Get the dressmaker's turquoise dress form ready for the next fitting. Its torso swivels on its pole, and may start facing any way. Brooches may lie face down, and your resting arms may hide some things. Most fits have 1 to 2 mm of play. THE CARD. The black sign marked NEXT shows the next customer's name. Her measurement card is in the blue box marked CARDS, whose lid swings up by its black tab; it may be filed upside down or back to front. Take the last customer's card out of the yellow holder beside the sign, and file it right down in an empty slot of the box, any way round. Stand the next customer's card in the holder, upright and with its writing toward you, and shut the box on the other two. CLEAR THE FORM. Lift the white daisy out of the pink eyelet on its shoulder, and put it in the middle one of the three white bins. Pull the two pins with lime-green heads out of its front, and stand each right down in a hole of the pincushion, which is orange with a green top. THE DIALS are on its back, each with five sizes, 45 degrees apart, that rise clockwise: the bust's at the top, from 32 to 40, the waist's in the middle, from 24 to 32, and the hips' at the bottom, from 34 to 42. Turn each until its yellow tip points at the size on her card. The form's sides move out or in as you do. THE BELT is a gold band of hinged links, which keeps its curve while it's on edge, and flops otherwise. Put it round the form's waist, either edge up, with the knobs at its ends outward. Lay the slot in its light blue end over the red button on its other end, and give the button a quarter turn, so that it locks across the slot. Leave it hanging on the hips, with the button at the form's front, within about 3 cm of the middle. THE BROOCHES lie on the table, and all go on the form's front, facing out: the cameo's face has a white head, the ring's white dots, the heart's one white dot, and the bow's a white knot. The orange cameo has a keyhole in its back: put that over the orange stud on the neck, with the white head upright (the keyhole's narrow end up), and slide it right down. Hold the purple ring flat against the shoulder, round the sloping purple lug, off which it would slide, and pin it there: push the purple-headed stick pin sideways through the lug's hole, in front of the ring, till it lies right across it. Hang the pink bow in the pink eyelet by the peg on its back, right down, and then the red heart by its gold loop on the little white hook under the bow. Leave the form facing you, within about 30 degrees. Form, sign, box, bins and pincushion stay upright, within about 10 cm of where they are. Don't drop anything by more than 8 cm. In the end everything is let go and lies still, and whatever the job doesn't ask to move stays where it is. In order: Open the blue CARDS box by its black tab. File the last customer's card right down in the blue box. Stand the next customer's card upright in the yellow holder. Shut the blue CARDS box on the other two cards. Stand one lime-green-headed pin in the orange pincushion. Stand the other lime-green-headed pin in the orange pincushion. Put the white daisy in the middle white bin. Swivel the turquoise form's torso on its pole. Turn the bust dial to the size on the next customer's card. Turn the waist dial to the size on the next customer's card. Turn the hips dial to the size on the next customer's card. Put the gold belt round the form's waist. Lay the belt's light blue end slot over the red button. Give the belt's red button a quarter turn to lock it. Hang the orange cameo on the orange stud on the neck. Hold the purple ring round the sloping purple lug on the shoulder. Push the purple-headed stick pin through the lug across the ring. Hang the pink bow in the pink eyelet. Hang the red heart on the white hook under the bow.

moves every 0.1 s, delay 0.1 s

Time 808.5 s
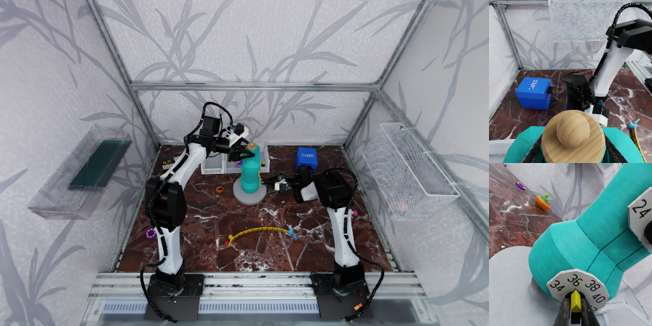C551 R523705387400500502502430572017 L512651388597524499499500400038

R500500500500500500515
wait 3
R515500500
R530501500499501500500
R538501492497504498500
R542501483495507496500
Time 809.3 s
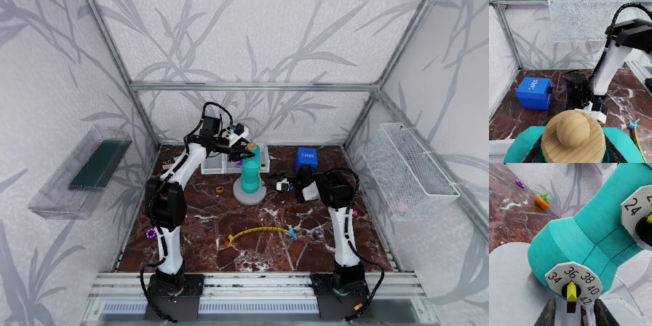C551 R530706389400501506504430572032 L512651388597524499499500400038

R529496470494510492500 L502501500500492500500
R518486466497511489500 L503500500500485500500
R509486465498512485500 L503500501500478500500
R508495467497512481500 L503500503499474501500
R508505469494511478500 L505499504499473500500
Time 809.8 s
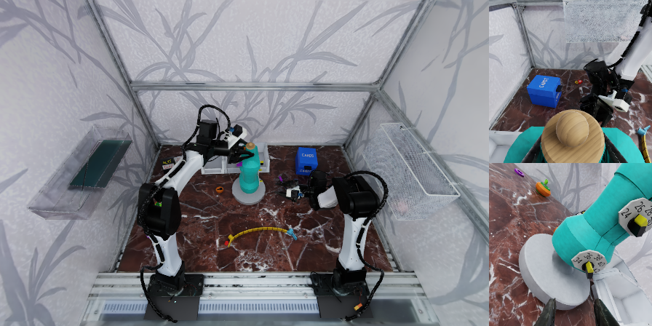C551 R539703376403514520506434575032 L509651388596524517517501401038

R509510468493509475500 L508499504499473500500
R511513467492507474500 L509499504499473500500
R512514465491505473500 L508499504499473500500
R512515464491503472500 L508499504499472500500
R513516463491501471500 L507499504499472499500
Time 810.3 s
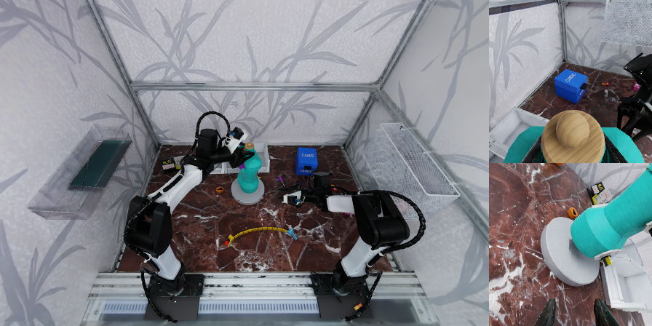C551 R542702367414542528494436577032 L509651389585525546547500412038

R513514463492499471500 L507499504500471499500
R513510466493497472500 L506499504500471499500
R514506468494496472500 L506499504501470498500
R514504469495495473500 L506499503501470498500
R514503469495493473500 L505499503501470498500
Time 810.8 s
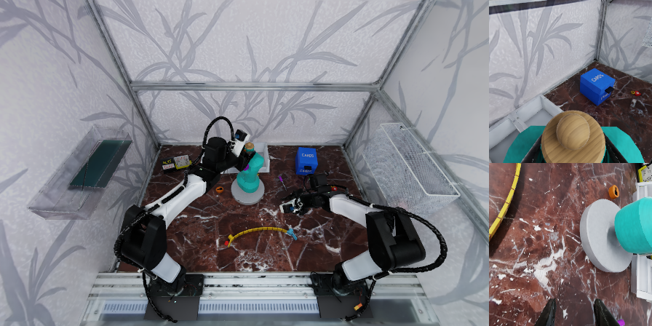C551 R545705357432570523471446579032 L508651390566526571573500432038

R515502469495492473500 L505499503502470498500
R515501470496491473500 L505499503502470498500
R516500469496491474500 L504499503502470498500
R517499469496490475500 L504499502503470499500
R517498470496489475500 L504499502502469499500
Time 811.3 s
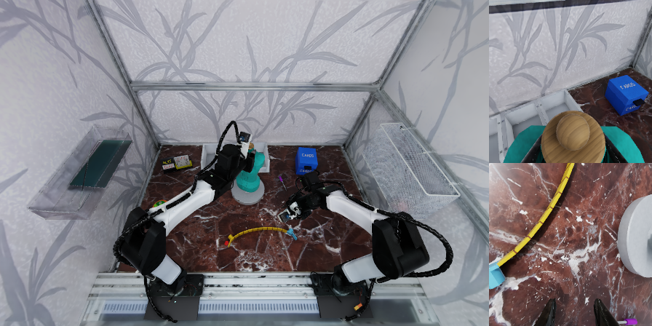C551 R548706349455589513447462576032 L508651390539527588591500460038

R517497472496488475500 L504499502502469499500
R517497472496488476500 L503499502502469499500
R516498478496491482500 L504499501503477500500
R516500478495492483500 L504499501504479500500
R515500479494492484500 L505499501504480500500
